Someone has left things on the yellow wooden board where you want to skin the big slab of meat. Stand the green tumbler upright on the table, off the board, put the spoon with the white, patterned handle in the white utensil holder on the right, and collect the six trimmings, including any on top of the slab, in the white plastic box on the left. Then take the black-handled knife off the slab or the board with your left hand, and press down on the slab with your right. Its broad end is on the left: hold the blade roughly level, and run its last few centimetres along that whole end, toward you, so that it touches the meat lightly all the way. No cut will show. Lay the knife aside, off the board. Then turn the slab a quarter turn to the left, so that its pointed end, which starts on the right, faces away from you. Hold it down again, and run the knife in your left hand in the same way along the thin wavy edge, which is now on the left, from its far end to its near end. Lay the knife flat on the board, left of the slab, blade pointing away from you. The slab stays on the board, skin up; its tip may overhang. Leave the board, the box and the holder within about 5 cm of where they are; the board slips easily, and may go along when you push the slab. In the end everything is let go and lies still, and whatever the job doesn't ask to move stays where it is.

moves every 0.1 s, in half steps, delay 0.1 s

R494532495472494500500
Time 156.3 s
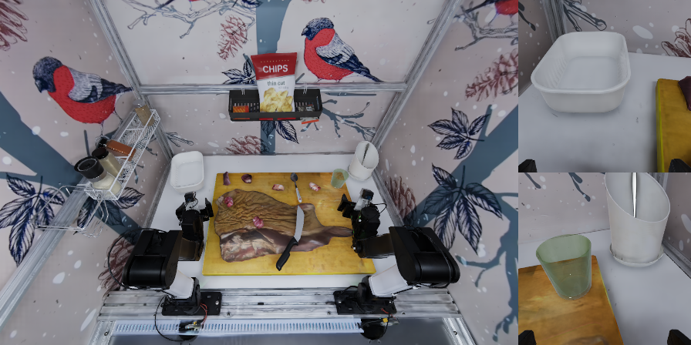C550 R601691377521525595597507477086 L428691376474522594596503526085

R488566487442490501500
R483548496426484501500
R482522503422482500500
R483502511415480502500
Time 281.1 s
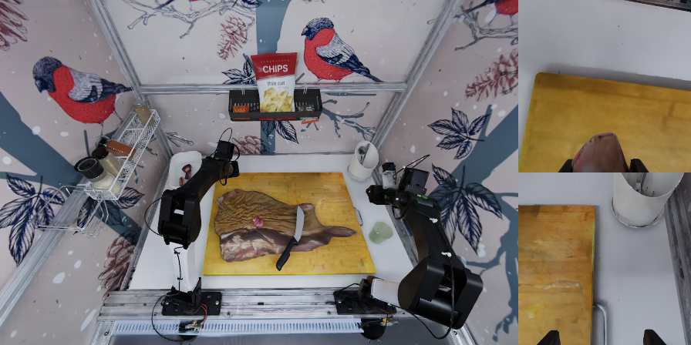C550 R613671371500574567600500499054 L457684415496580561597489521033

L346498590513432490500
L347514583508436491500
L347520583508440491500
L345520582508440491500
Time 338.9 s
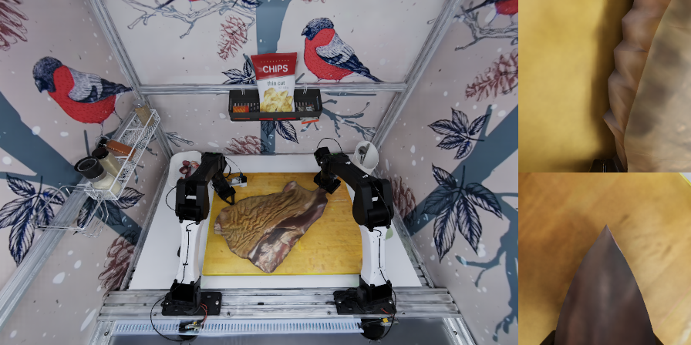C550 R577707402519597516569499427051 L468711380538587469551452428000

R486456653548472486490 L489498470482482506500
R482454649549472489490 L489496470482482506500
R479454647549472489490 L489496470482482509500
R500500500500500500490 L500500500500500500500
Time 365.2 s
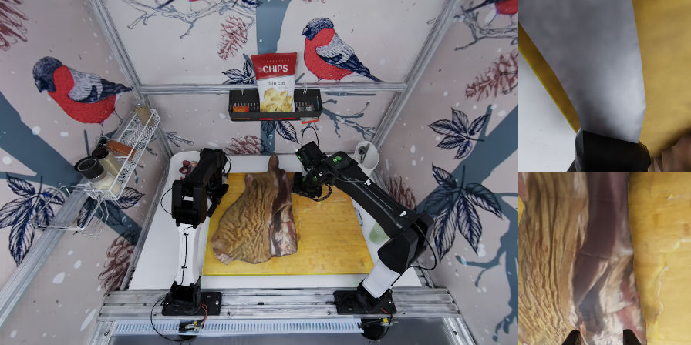C550 R533662364472593524594531486027 L448707380489597477597505475025

L519526524510496488490
L520522522509496489490
L519514524509496489490
L519512521509496489490
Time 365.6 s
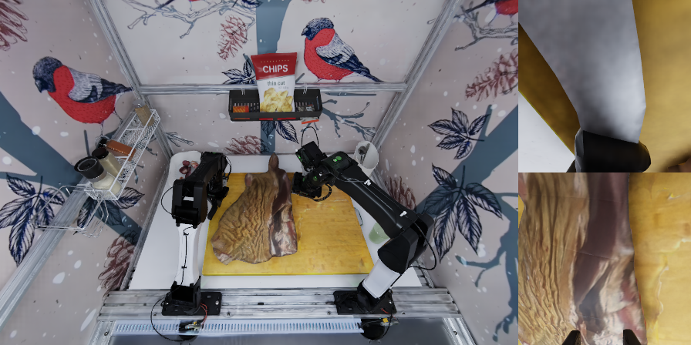C550 R533662364472593524594532486027 L448710380489596476597505475025

L519508524509496489490
L519506524512496489490
R500504500 L519504524512496489490
R500506500 L519504524512496489490
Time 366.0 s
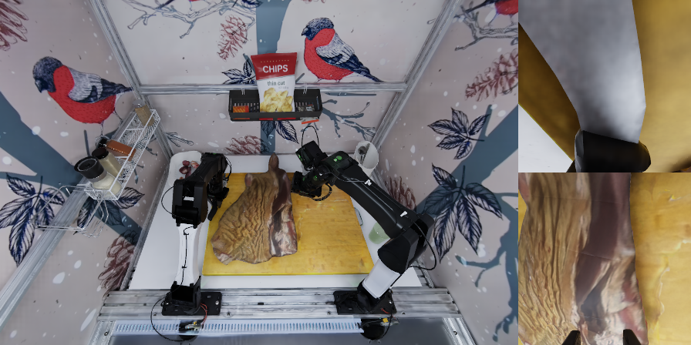C550 R533662364472593525594532487027 L448711380490596476597504475025

R500504500 L518500523511496491490
L516500521508498491490
L511500517508498494490
L507498514505500497490
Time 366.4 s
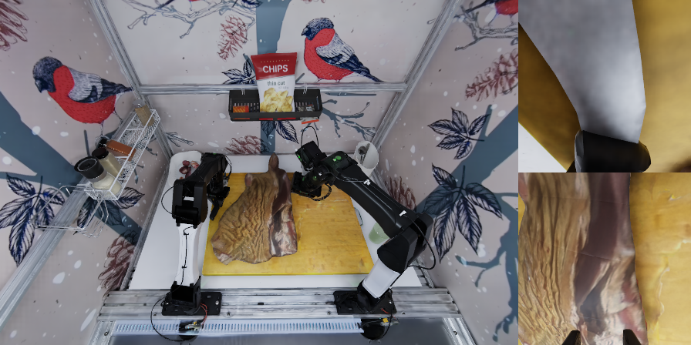C550 R533662364472593524594532486027 L450711381493597478597501477025

L500498506
L499496502
L497498500
L497498497
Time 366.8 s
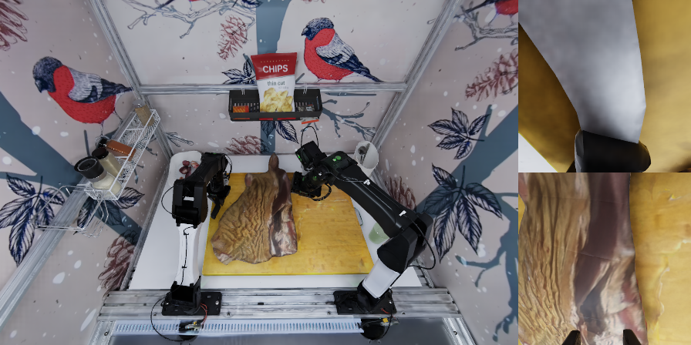C550 R533662364472593524594532486027 L451711383495598481597500477025

L495498496
L495500493
L497500495
L497500495
L497500495
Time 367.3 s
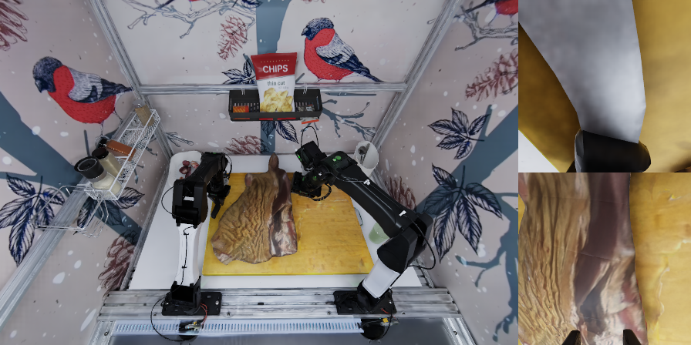C550 R533662364472593524594532486027 L451711383495598481597500477025

L498500496
hold
hold
hold
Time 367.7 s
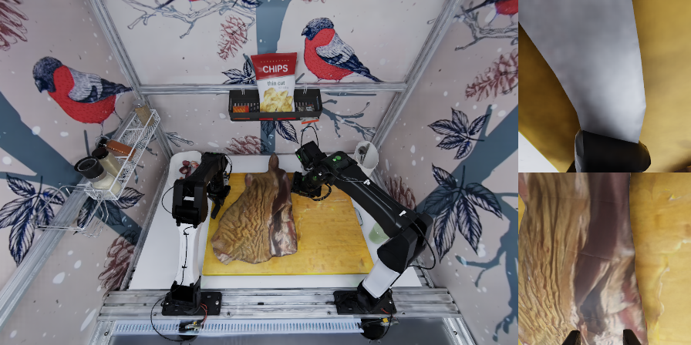C550 R533662364472593524594532486027 L451711383495598480597500477025

L503500497
L505500494
L505502494
L505504494
L501504496500498500521
L500504497502498501521
L498502499502498501518
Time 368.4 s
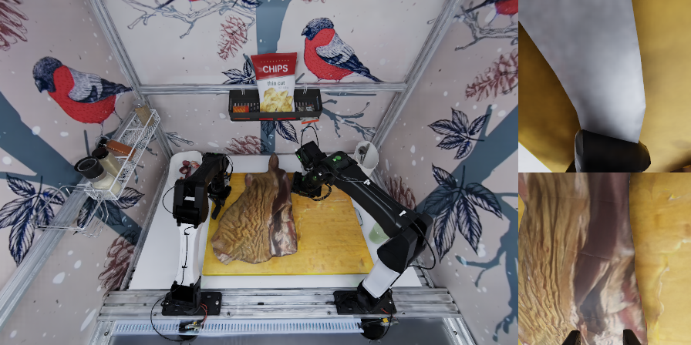C550 R533662364472593524594532486027 L452711382495598479597500476043

hold
L498498499
L498496499
L498478499502498501505
L498460499502498501505
